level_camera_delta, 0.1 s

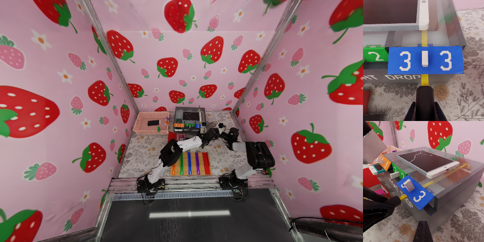R 269 747 517, -73 15 66, 67 1 74, 0. L 179 775 501, 3 59 81, 100 3 -5, 20. Camera 893, 0 77 63, 100 0 0

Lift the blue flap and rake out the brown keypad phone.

L500502498498500500480
